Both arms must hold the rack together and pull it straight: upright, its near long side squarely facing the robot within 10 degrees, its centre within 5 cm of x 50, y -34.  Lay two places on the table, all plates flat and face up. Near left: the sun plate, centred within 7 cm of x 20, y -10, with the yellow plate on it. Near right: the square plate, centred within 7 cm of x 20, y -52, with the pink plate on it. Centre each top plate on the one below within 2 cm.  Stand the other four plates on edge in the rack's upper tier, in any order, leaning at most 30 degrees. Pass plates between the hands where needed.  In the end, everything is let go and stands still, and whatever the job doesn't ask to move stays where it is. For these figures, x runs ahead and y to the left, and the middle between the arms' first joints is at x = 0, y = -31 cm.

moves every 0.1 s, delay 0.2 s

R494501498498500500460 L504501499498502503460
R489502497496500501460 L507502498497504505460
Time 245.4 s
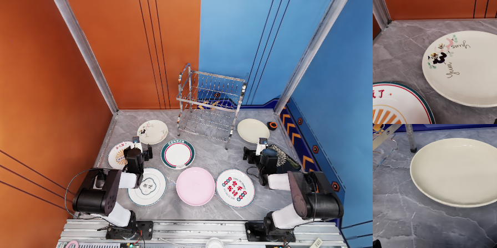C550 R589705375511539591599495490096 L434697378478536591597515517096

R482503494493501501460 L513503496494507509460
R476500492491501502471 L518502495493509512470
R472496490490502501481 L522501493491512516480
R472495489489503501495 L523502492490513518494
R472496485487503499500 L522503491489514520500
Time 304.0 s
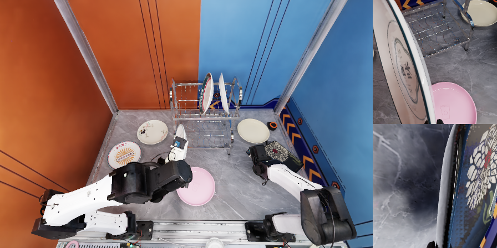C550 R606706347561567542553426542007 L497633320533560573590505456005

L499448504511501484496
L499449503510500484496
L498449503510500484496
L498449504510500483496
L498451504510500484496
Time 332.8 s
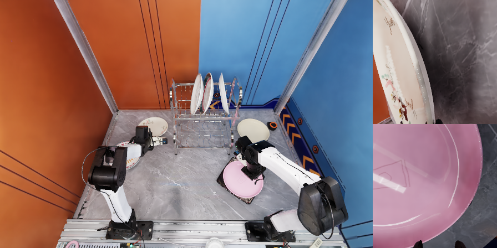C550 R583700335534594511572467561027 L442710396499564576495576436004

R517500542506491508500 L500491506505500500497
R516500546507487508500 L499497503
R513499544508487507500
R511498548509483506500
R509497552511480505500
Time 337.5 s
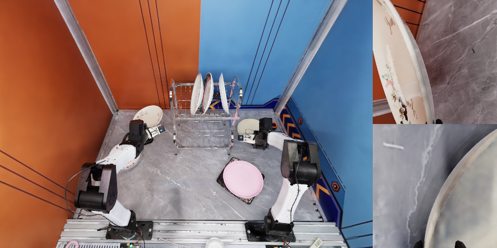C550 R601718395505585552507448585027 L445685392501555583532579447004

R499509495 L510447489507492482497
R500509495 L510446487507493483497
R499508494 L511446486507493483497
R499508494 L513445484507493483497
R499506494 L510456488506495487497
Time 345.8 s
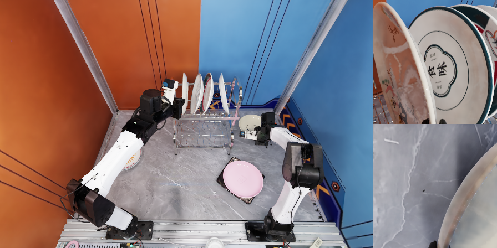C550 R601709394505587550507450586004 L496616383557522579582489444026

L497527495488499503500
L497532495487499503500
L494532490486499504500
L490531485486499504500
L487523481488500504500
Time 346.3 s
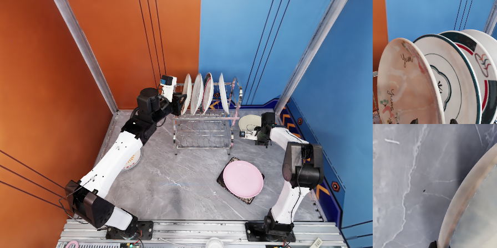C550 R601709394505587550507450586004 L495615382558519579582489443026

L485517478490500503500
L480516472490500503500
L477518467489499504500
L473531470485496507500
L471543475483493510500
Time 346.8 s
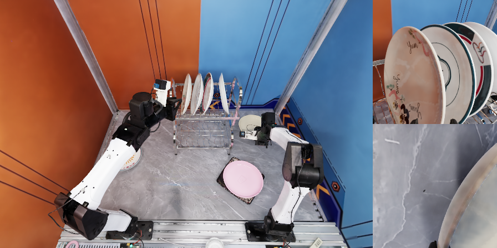C550 R601709394505587550507450586004 L488613374556520580583488445026

L473552484481491512500
L473563490479489514500
L472566494478487516500
L474561494480489516500
L473560494480488517500
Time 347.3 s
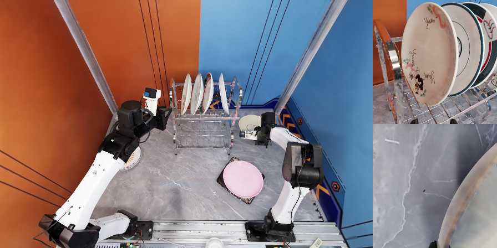C550 R601709394505587550507450586004 L480619367549530582587488452026

L471561494480487518500
L474556494482489516500
L473558493481489518500
L472560493481489519500
L475555493482490517500
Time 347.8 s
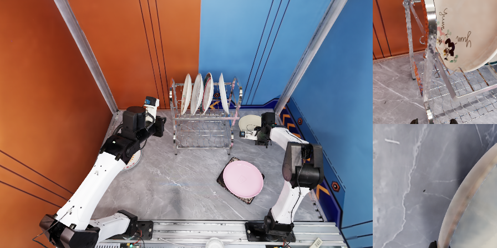C550 R601709394505587550507450586004 L473633368531548582594496466026

L474560493480490519500
L472563494479489520500
L476558494480491519500
L474562492479491520500
L472562490479490522500
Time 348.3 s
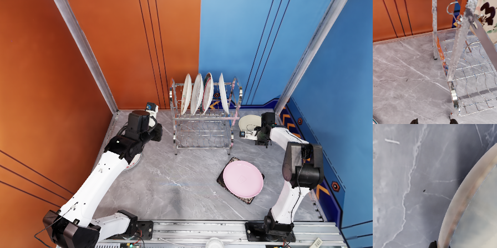C550 R601709394505587550507450586004 L467646369514560579597508477026

L475555489481492520500
L473558488479492521500
L472558486479492523500
L475551486481493520500
L473555484479493522500
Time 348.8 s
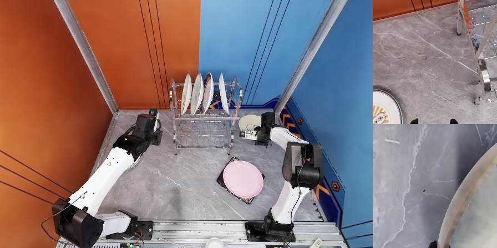C550 R601709394505587550507450586004 L462658371498568573597520484026

L471555483478493524500
L475547483480494521500
L473550480478494523500
L471551478478494525500
L467556477476494528500
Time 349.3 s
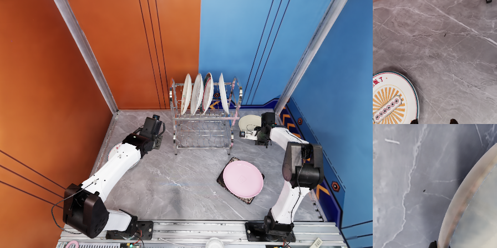C550 R601709394505587550507450586004 L456672372479575563593536488026

L465560474474495530500
L464556473474495531500
L466549472475496530500
L471536474479497526500
L473530473480498524500
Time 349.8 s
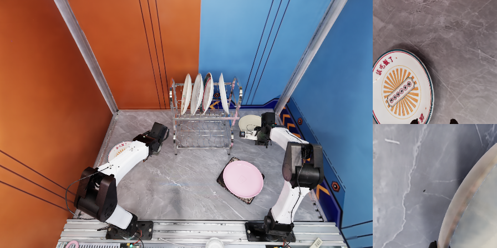C550 R601709394505587550507450586004 L449690371457576548582555486026

L474526474481499522500
L475527474481499522500
L477526474481499520500
L481520475483499517500
L482516477484500516500
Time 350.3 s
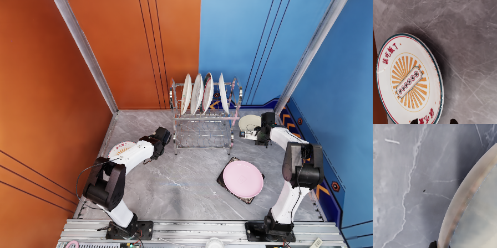C550 R601709394505587550507450586004 L444698370445573541574565482026

L482515476485500516500
L482517476484500516500
L482518475483500516500
L483517476483500516500
L483515476484500515500
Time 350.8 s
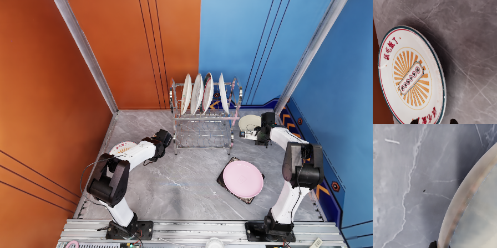C550 R601709394505587550507450586004 L442702369440571538569569480026

L484512476485500514500
L485510477486500513500
L486509478486500512500
L487509478486500512500
L487509477486500512500
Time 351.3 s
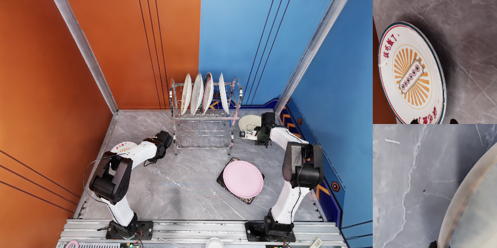C550 R601709394505587550507450586004 L441704369438569537567572479026

L487509477486500512500
L488507478487500510500
L490504481488500508500
L493501485491500505500
L495501488493500503500
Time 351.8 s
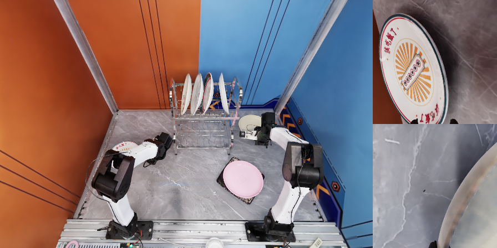C550 R601709394505587550507450586004 L439706367433567533562575476026

L497500491495500502500
L499500494497500501500
L500500497
hold
hold
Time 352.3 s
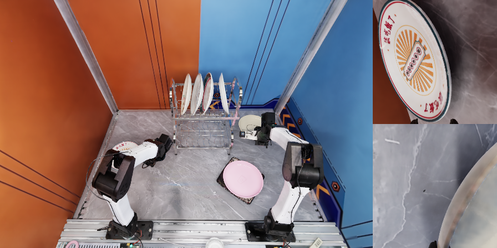C550 R601709394505587550507450586004 L437707363430566528559575470026

hold
hold
L496509503
L490517504
L485525506
L482528508
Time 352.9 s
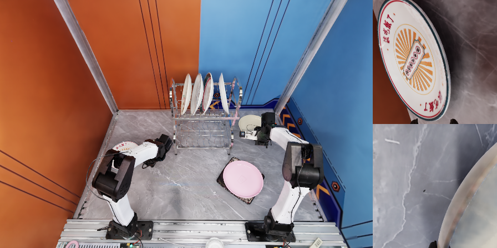C550 R601709394505587550507450586004 L437707363430566529559575470026

L483524512
L485520514
L489514514503501499500
L490511512503501499500
L493508510
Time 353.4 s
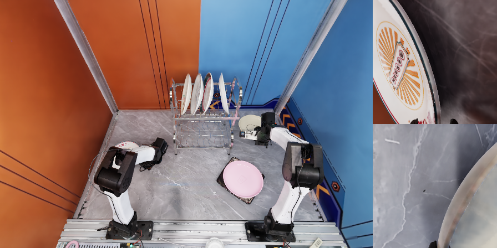C550 R601709394505587550507450586004 L430717364429565527558575469026

L494506508
L495504506
L496503505
L496503503500500499474
L497503503500500499474
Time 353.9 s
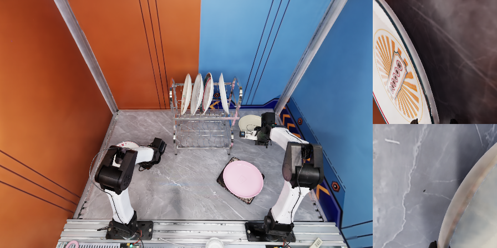C550 R601709394505587550507450586004 L429719366430565529558576469026

L497502502500499499490
L499505502500499496495
L499505501500499496495
L500505501500500496495
L502500501500500497496
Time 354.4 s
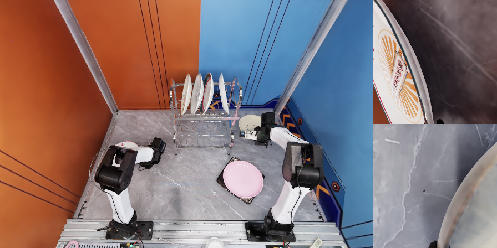C550 R601709394505587550507450586004 L428718367428563529556577471005

L503494500500500499496
L503484500501500501496
L503476501502500503496
L504464500503500505496
L503452500505500507496
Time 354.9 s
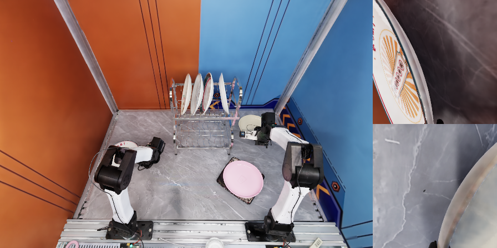C550 R601709394505587550507450586004 L427718367428563529556577470005

L502455501506500507496
L501460504508500507496
L499465508510499507496
L499467510511499507496
L499467511511499507496
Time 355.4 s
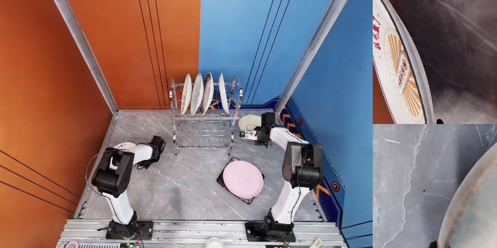C550 R601709394505587550507450586004 L428714364428565525556575466005

L499467512512499507496
L498469512511499508496
L495475509509499508496
L492483504505499509496
L491490501503499508496
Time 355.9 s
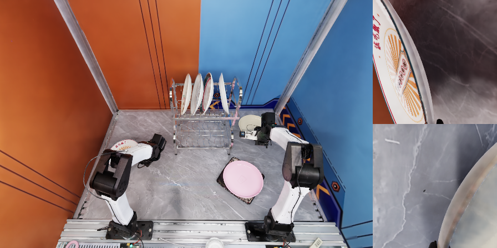C550 R601709394505587550507450586004 L430709366429564530557576470005

L493493500502499507496
L495495500501499505496
L496497499500500503496
L498500499
hold
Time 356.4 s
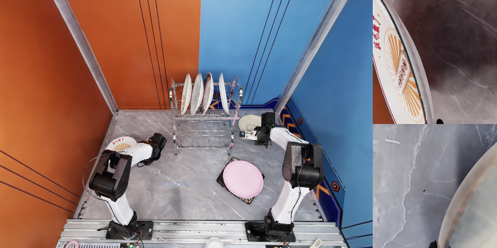C550 R601709394505587550507450586004 L428706367425558531552581474005

hold
hold
L500502499
hold
hold
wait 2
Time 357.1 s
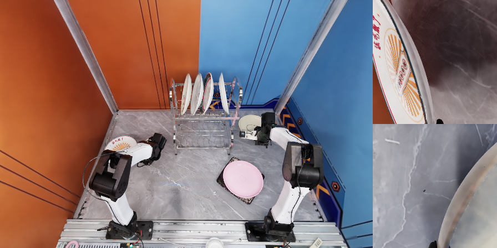C550 R601709394505587550507450586004 L428706367425558531552582474005

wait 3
L508502494499501500496
L516503488497502501496
L526504479496505501496
L532505472495506502496
L524504474495504502496
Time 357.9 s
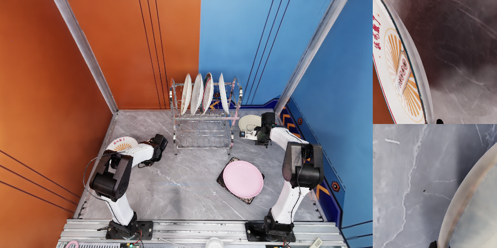C550 R601709394505587550507450586004 L432707365426558533550581470005

L522503472496503503496
L522503469496503503496
L524503465495504504496
L527502462494506504496
L525502461495506504496
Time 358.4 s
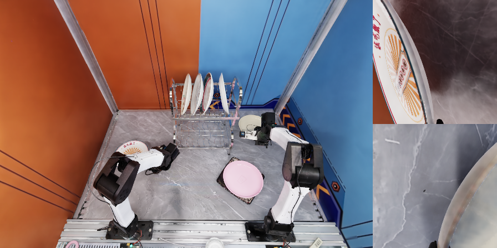C550 R601709394505587550507450586004 L444708356428558539546581463005

L522502460494505505496
L520502458494505505496
L519502457495505505496
L515504458494504505496
L514505456494504504496
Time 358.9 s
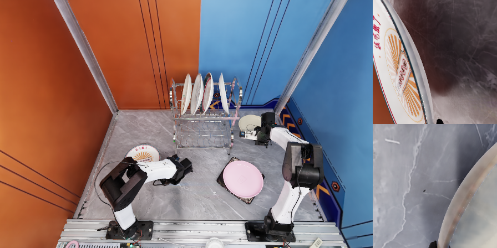C550 R601709394505587550507450586004 L459708343435556551537582457005

L512505454494503504496
L509505456494503505496
L506505457494501505496
L501505460494500506496
L498505463494499507496
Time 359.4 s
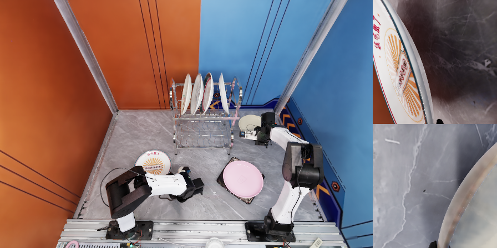C550 R601709394505587550507450586004 L472708331445557561535582455005

L495504467494498507496
L492504472494497508496
L490503476495496508496
L489502478495496509496
L488501480494496510496
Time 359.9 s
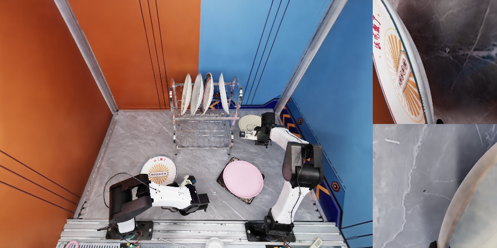C550 R601709394505587550507450586004 L477709322452559565538581455005

L488501481494496510496
L487501482494497510496
L487501481494497511496
L485501483494497512496
L483500486494496512496
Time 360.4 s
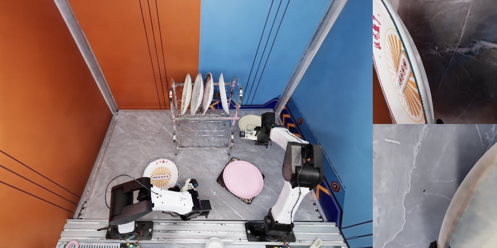C550 R601709394505587550507450586004 L480709318455560566540580455005

L482500488494496513496
L481500489494496513496
L481500489494496513496
L481500489493496513496
L482499490494497513496
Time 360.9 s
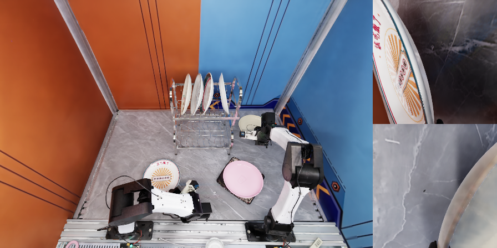C550 R601709394505587550507450586004 L480709317455560566541580455005

L484496492495498511496
L486494495497499509496
L489494497498499507496
L491495499499500506496
L494497499500500504496
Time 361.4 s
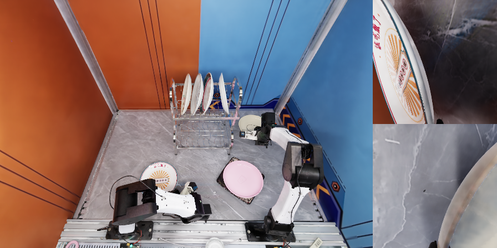C550 R601709394505587550507450586004 L477710315449559562536580453005

L497498500
hold
hold
hold
hold
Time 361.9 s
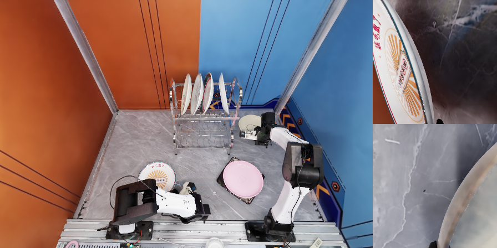C550 R601709394505587550507450586004 L475709315446558562533581452005

L501507501
L501513500
L502519500
L502523500
L501522501
L501520501501500497496
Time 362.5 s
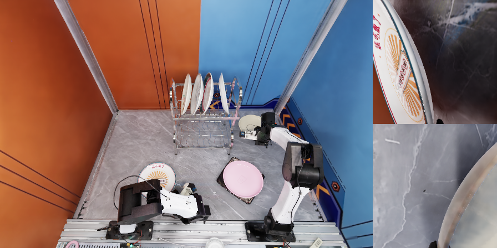C550 R601709394505587550507450586004 L475713315445557562531582452005

L502517501501500497496
L501515501501500497496
R500496489497501500497 L500512501
R501493479495503500497 L499509500
R501487465492504500497 L499507500500500498514
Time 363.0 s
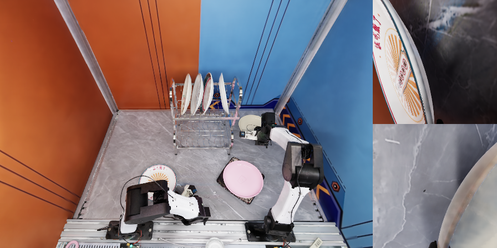C550 R601709394505587549507450587004 L476718315446557562532582452005

R501479457491506500497 L499506500500500498514
R502473460492506500497 L499506500500500498511
R501473459491506500497 L498507499
R500478454489505499497 L500506499
R499481449488505499497 L502506500500499497500
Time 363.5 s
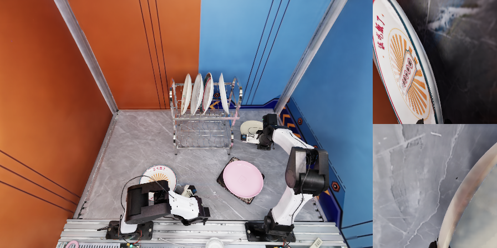C550 R600704381506592540512460591004 L475718315445556562531583453017

R499485457490504499497 L504505500500499497500
R496484457490503499497 L505503498499499497500
R494484456489503498497 L506500495
R493483449488503498497 L507497493
R493485458490502498497 L507497493
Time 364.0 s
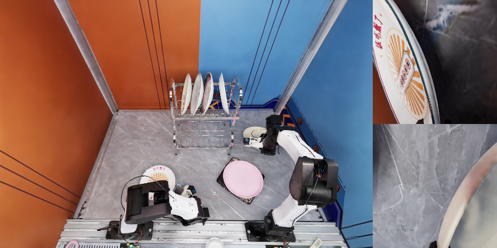C550 R600699367507595529516470594004 L475719315446556563532582453017

R491485456490500498497 L506495492
R490485454489499498497 L504493491
R488484448487498497497 L504492490498498500500
R491486457489499497497 L502493490497498501500
R490487456489498497497 L502489489497497501500
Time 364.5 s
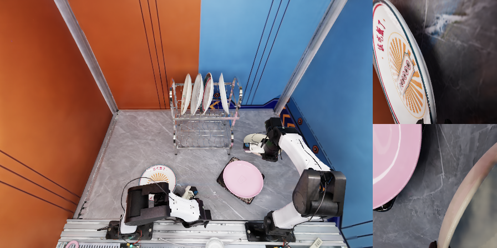C550 R595693353508598520516479596004 L478717313449557565533582454017

R488488453488496498497 L503485488497497501500
R485486447488494498497 L505481487497497500500
R489487455490495498497 L503484489497497500500
R486488455489493498497 L500475493496496501540
R483489455488490499497 L498465498494496501540
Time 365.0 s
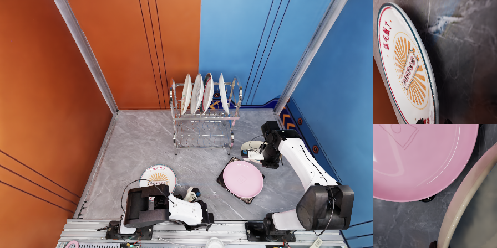C550 R589688340508599513510487599004 L481714311449556565532583454017

R479489452488487499497 L499457500493496501540
R478490454489485501497 L493455508491496502539
R478492459490485502497 L485457516489497504529
R478494463490484502497 L480459521488497505511
R486496472491488501497 L485470514490499505500
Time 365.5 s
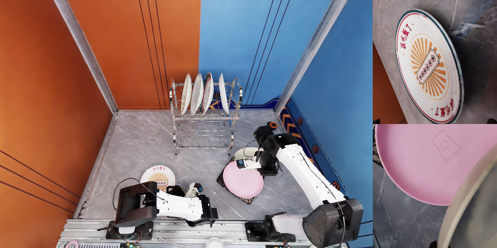C550 R581684331506599508495492600004 L482703313448559562535580452089

R485497475492487502497 L486471515491501503500
R482497477493486503497 L485471519492503502500
R478497477493483504497 L483468524493502500500
R473497479494482505497 L482464528495503499500
R472498482495481505497 L482464529496504499500
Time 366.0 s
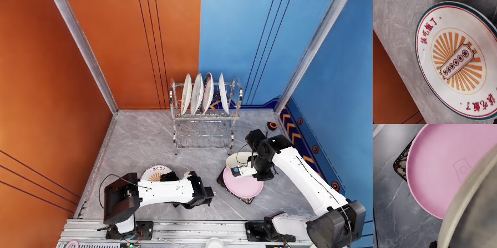C550 R571683325501600504476496597004 L475691322445564553536576446095

R472498484495482505497 L483467527497505500500
R469500489496482505497 L483466528499505499500
R466502493497482506497 L482466529500505499500
R465502496498482506498 L484467529502505498500
R461501499500482507498 L484466530504505497500
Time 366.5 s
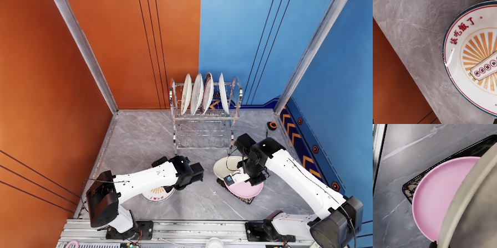C550 R559684321495600500455497589004 L467680333445566551535574443095

R458501501502482507498 L484465531505505497500
R457500502502482508497 L485465531506504497500
R456501503503483508498 L485464531508504498500
R454502505503483508498 L485463530509504498500
R451503505504483508498 L483462530510504498500
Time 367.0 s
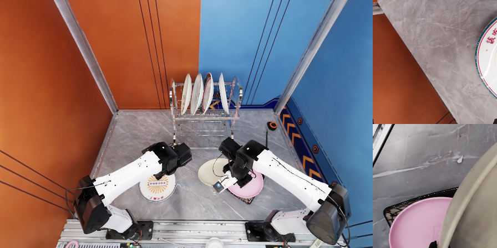C550 R544688322488599500437492577004 L458671343446565553535575444095

R464500504503487507498 L490468524509504497500
R463500504504488507498 L492469522509504498500
R460500504505488508497 L492469521509503498500
R452502504505485508497 L488467523510502498500
R460501504504488507498 L490469520511501497500
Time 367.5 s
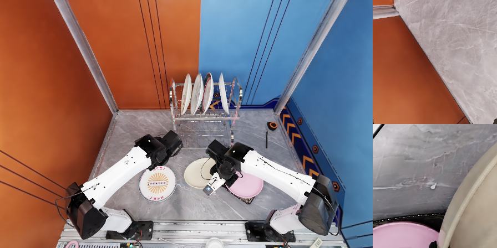C550 R530691324481598502426485566004 L452664349445562556532577445095

R459501505505489508498 L497474515510502497500
R456501505506489508498 L502479511508502497500
R450503505507487509498 L503481509508502496500
R458501505506489508498 L503482509508501495500
R458501506507490508498 L503483508508501495500
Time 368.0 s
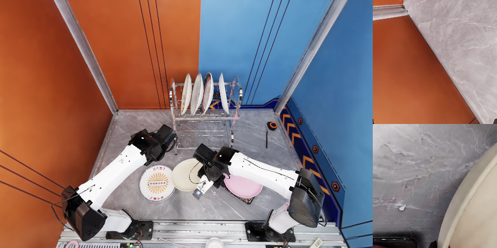C550 R515696325475597504419477554004 L449661352444560558530579447095

R455500506508490509498 L503483508508500495500
R448503506509489509498 L502485507507500495500
R457501506508491508498 L501490505505500497500
R457502507508492508498 L500496502
R458501508508493508498
